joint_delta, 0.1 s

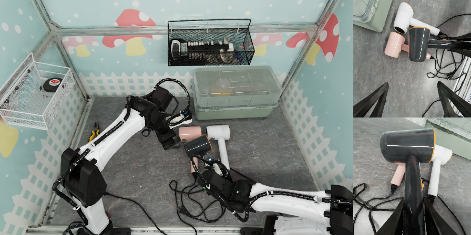R joints 63 70 33 -19 38 26, 220 -109 106, 75 10 -66, 31 -93 21, 32. L joints -33 103 99 -65 15 35, 325 48 211, 15 -40 -90, -93 -36 1, 93. Camera -121 32 893, 62 0 -78, 0 -100 0

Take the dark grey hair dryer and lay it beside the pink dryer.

R518509535530532483468 L500500500500500500501
